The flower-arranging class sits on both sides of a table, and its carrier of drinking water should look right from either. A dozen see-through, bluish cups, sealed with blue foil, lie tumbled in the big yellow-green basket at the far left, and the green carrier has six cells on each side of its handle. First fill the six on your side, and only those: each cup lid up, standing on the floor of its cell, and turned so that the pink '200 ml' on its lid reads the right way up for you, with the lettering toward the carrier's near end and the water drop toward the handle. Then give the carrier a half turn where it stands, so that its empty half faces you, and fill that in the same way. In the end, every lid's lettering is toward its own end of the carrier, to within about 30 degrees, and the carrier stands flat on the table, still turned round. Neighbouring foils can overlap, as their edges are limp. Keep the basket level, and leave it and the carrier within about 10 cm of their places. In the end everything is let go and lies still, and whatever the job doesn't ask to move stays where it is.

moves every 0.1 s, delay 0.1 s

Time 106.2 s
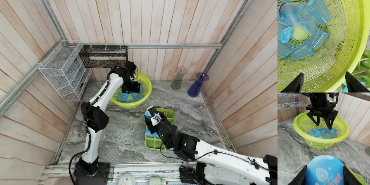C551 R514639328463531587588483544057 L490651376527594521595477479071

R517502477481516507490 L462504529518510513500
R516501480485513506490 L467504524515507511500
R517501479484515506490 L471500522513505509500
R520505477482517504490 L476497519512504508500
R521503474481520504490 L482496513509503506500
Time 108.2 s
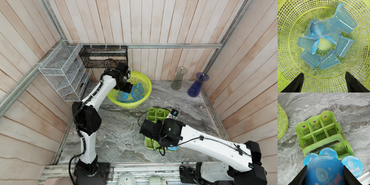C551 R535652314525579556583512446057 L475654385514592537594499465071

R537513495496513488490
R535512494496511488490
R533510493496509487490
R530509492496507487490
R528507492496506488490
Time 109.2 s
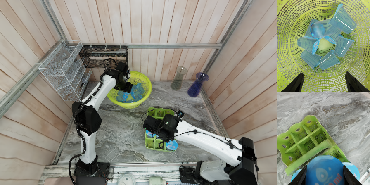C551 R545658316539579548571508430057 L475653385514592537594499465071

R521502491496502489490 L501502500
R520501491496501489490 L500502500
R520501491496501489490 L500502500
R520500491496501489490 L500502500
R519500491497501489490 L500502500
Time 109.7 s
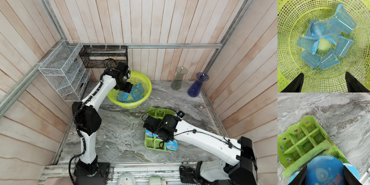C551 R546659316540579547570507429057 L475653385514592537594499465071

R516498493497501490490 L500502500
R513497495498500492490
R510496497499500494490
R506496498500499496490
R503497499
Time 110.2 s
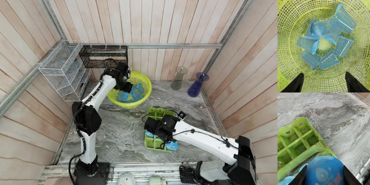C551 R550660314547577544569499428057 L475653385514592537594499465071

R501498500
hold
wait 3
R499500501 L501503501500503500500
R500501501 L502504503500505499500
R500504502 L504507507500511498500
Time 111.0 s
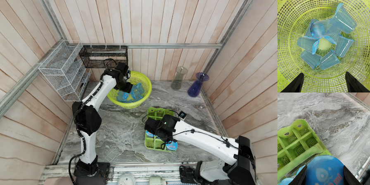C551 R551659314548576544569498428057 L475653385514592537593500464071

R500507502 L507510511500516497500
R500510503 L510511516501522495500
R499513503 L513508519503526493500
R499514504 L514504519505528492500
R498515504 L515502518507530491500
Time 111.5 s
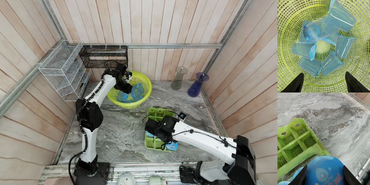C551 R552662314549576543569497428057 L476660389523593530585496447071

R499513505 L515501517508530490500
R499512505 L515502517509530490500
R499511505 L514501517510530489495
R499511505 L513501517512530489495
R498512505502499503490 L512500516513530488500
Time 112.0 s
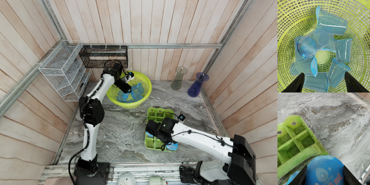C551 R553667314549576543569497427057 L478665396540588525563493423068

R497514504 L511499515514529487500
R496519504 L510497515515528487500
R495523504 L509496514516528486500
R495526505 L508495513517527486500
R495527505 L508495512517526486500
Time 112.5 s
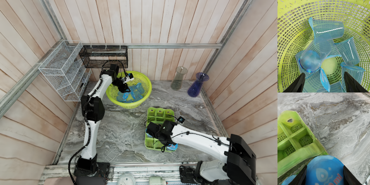C551 R554674314549576544569498427057 L478669402556580521536499407067

R494521505 L508494507514520489500
R495516504 L507493507515519488500
R496513504 L506493506515519488500
R497510503 L507496507515518488500
R497508503 L507500507513515489500
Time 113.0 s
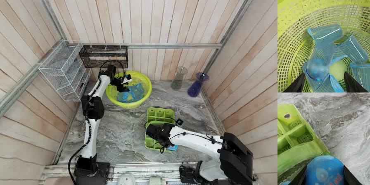C551 R553680314548576545569499427057 L478670406568570520516513402067

R497505502 L508498503509512491500
R498504502 L511495502507509492500
R498504502 L512495501505506494500
R498504502 L512496500503504495500
R499504501 L512496499502504495500
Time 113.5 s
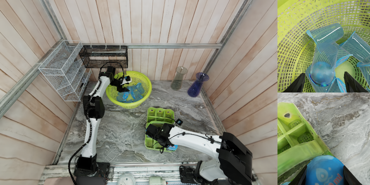C551 R553681315547576545569500428057 L478672408573565519507521402067

R499503500 L511498498501503495500
R499502500 L510499497500503495500
R499502500 L510499497500503496500
R499502500 L510496496500503496500
R499502500 L510496496500503496500
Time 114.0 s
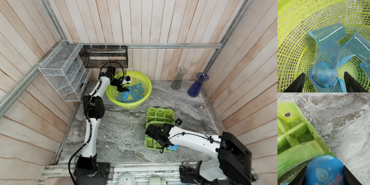C551 R552681315547576545570499428057 L479673409574565520507522403067

R500502500 L510496496500503496500
R500502500 L510496496500503496500
R500502500 L509497496499503496500
R500502500 L506498496499502497500
R499502500 L502499498
hold
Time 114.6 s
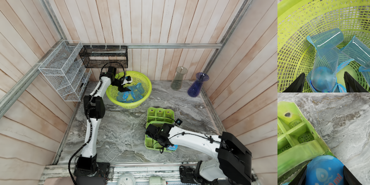C551 R552681315547576545570499428057 L481672408576562518505522403067

hold
hold
hold
R500502500499501500514 L500502500
R500502500499501500512 L502503501
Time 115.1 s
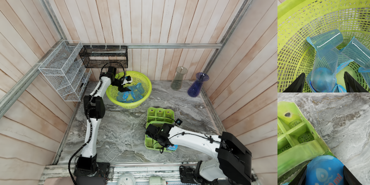C551 R552681315547576545570499428057 L481671408577561518505522403067

R499498500499501500510 L506506501
R497494497 L510510501
R496484496 L515514501500500501495
R496476495 L517515501500500501495
R496475495 L513512503
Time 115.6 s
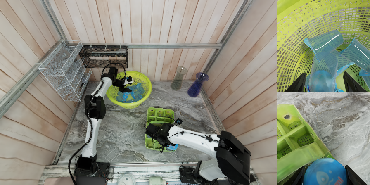C551 R553681316549575545569499428068 L484673408577561517505522403064

R498475494 L509511504
R500475493 L505510504
R499474493 L504510504500497502500
R499475493 L504510503499498502500
R499477494 L504508503500498502500
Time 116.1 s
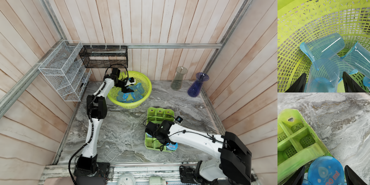C551 R553675316549575544569497428068 L488676408578560517504522402062

R499480494 L503505504501498503500
R499480495 L503503505502498503500
R499479495501500503500 L503504504501498503500
R499479495502500503500 L502504504501498503500
R499481495502500503500 L501504504501498503500
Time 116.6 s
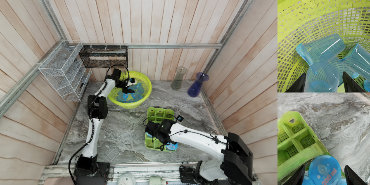C551 R553672315549575543569496428068 L490677408578560516504521402062

R499484496 L500504505502498503500
R499486496 L499503505502498503500
R499486497 L500502504
R499486497 L500502503
R498486497 L499501502
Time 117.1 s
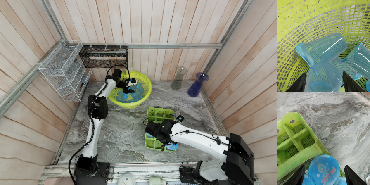C551 R553671315549575544569497428068 L490678409577562518505522403062

R499488497
R500493497 L500498501
R501498498 L500497501
L500497501
L500497500
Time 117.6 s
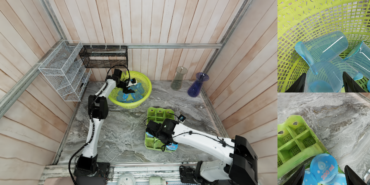C551 R552668314548576545569499428068 L490679409576563518505522403062

hold
hold
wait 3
L500500499499500499460
L500500499499500499460
L500501498499500499460
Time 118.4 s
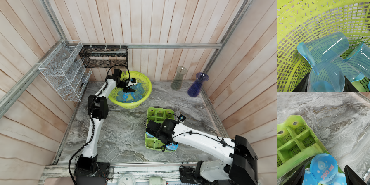C551 R552668314548576544569499428068 L490678409576562519505523403048

L500500498499500499460
L500500498499500500460
L499500498499500500460
L499500498
L499500498
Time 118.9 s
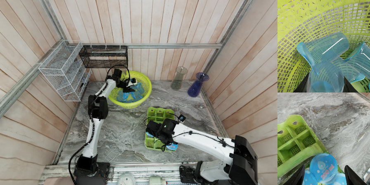C551 R552668314548576544569499428068 L490678409577561519506523403046

L499500498
L499500498
L499500498
L499500498
L500500498
hold
R498499502501498500500 L500495497
R497498505502497499500 L500490497
R491495512506493498500 L502478492
R487491518510489497500 L503466488
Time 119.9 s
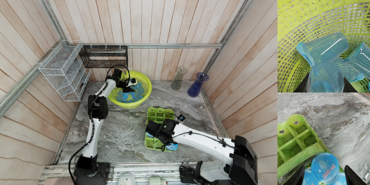C551 R551668314546576545570500428068 L490678409577562519506523403045

R482486524515485496505 L504453484
R479483529518483495505 L507442483501499499490
R485485524515487495500 L509448488
R483482525517487494500 L510449489500497498490
R481479526519486493500 L508452490497494498490
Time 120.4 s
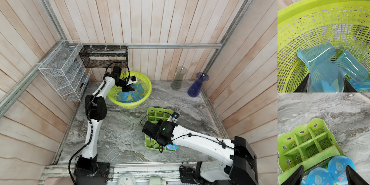C551 R543665321538569562580509441072 L490668402576564515507515401045

R474475528522484492505 L507452490492490498490
R471473528524484491505 L507447490490488498490
R480478521519489493500 L507450495495490498490
R479477521519491493500 L507452493495490498490
R476475521520492493500 L505460491491488498490
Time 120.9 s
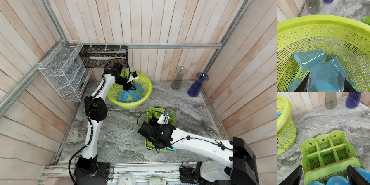C551 R533658329527552581591514460076 L493659397574566511517498402045

R479478518518493493500 L504464493493490498490
R475478517518494493506 L505461493494489498490
R472477518519494493506 L505458492494489498490
R473478516518495494500 L505461492495490498490
R471477515519496494500 L506460490494489497490
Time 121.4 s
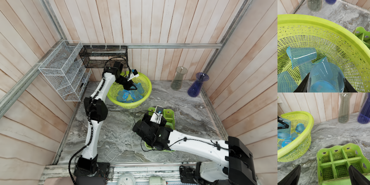C551 R522651335519534592595516474082 L493655392573568508530478407045

R469474516520497495500 L506462488491487498490
R475478512516498496500 L505466491494489498490
R475478512516497497505 L505466490492488498490
R475475511517496498505 L505465488491487498490
R473476511518494499506 L505462485488485498490
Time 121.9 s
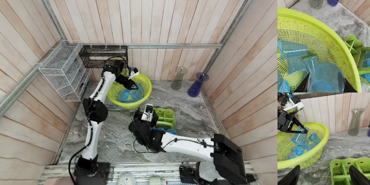C551 R510644340513516598598513485085 L495650387572569504542461418045

R473476510519492499500 L506459483488484497490
R479474507520491500500 L506459483488484497490
R484472504521490500500 L506462482487484498490
R491474501518492500500 L506467483485483498490
R496476500516493501500 L506472483484483499490
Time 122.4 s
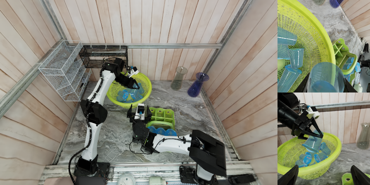C551 R500640343504497600599509496090 L496643379572570501556443440045

R500481499511496502500 L506471484485482499490
R502488499508497502500 L505471483486482499490
R503494500505498501500 L504475489492487498490
R503498501503498500500 L505477492493488498490
R502501501 L505479496494488498490
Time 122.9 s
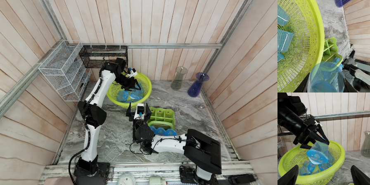C551 R498635343501487599599511501090 L498639371571570497566432468045

R502502501 L506481495494488498490
R502501501 L505482496498492498490
L505480497500492497490
L506479500501492497490
L506480499500491497490
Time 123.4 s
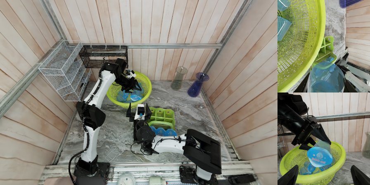C551 R498635343499486599599511503090 L498638367571570495569429487045

L507480501503493497490
L506481501504494497490
L506481503504494497490
L505481505506496497490
L505482506508497497490
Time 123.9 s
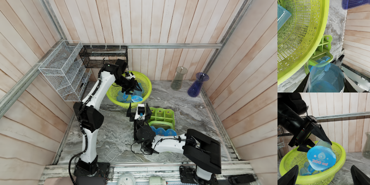C551 R499635343499485599599511503090 L499637365571570495570429499045

L504483507509499497490
L504483507509499497490
L505482507510500497490
L504482507510500497490
L504483506509500497490
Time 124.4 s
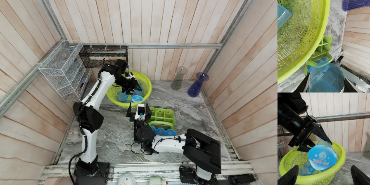C551 R499635343499485599599511503090 L499637365572570497570428501045

L502486505507500498490
L502491504504500499490
L501496502
hold
L500506500
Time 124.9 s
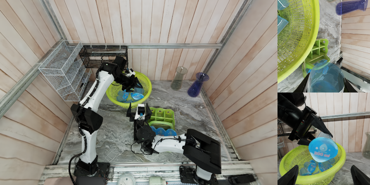C551 R499635343499485599599511503090 L500632367573568502568427495045

L500505500
L500505500
L500505500
L500505500
L500505500
L500505500
L500505500
L500505500
L500505500
L500504501
L500504501
L500504501
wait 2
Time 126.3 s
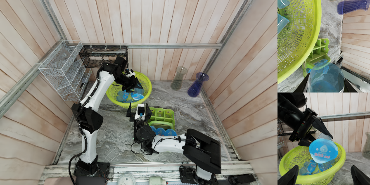C551 R499635343499486599599510503090 L500633367573569501569427496045

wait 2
R500500500500503480500
R500500500500506460500
R500500500499509443500
R500499500499510434500
R499497504500509450500
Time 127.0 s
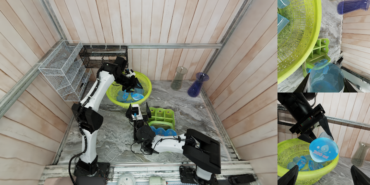C551 R499635343498486599597476498090 L500633367573569501569427496045

R498496509500507469500
R497495515501506486500
R496489520501506496500
R497487518502505500500
R497488515502503501500
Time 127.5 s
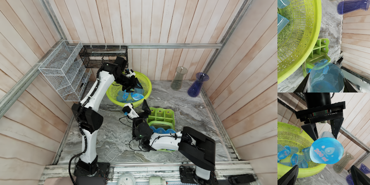C551 R498636348502486599582444491090 L500633367573569501569427496045

R498490513
R498491513
R498490510
R496489509
R494490509502498502500
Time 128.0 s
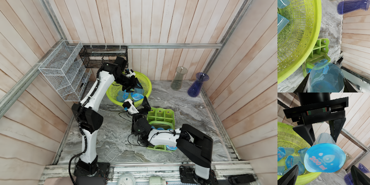C551 R499636352506486599581443487090 L500633367573569501569427496045

R494489510502498503500
R494490510502498503500
R494490509502497503500
R494489509502497503500
R494490507502497503500
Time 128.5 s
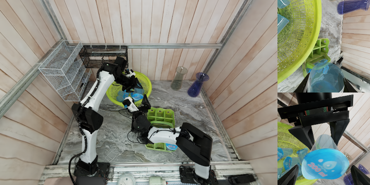C551 R499635356506486599581442487090 L500633367573569501569427496045

R494490505502497504500
R493490502502497504500
R493490501503497504500
R494490501503497504500
R494489501503497504500
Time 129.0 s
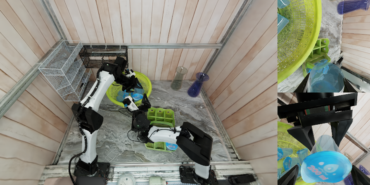C551 R499635357506487599580442488090 L500633367573569501569427496045

R495490501503498504500
R497492500502499503500
R499496500
hold
hold
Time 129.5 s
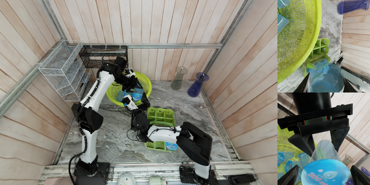C551 R498633357504485599582444488090 L500633367573569501569427496045

hold
hold
hold
hold
R500500500500500500460
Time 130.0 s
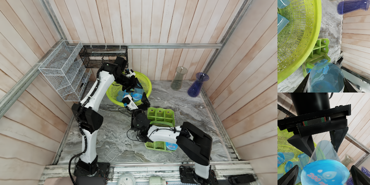C551 R498633357504485599583445488090 L500633367573569501569427496045

R500501500500500500460
R500500500500500500460
R500500500500500500460
R500501500500500500460
R500501500500500500460
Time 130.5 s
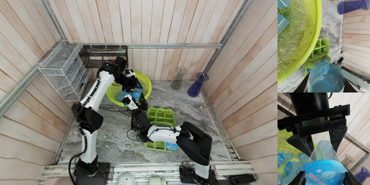C551 R498633357505485599583445488057 L500633367573569501569428495045

hold
L501499499500500499532
L501499499500500499532
L500498499500500499528
R501497499 L499497499
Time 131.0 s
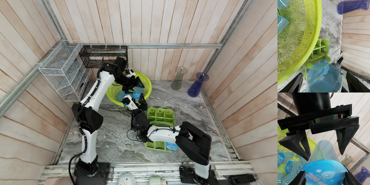C551 R498634357504485599582445488056 L500634367573568501568427496075

R501496499 L499497498
R501496499 L499497498
R501496499 L499497498
R501496499 L497498502
R502496500 L495499506
R501497496498500500490 L488498512500500502500
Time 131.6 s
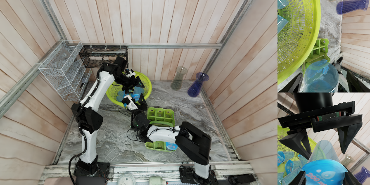C551 R498634357504485599582444488056 L500633367573568501568427495076

R500498492496499500490 L483499518501500502500
R500501481490498499490 L472504523504499505500
R500503471485497499490 L464509519505499507500
R502504459481495498490 L459509517509499512500
R506508454479495498490 L457509519513498515500
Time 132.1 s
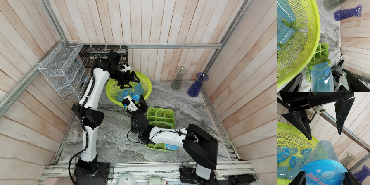C551 R497633352501493600583444495056 L492626372573568509568428490076

R508514466483497496490 L468510515511499513500
R513521467482497494490 L469518516510500516500
R517526465479497492490 L468517518513500519500
R516522470483497492490 L474512516512500516500
R519516467482496494490 L474518518512501519500
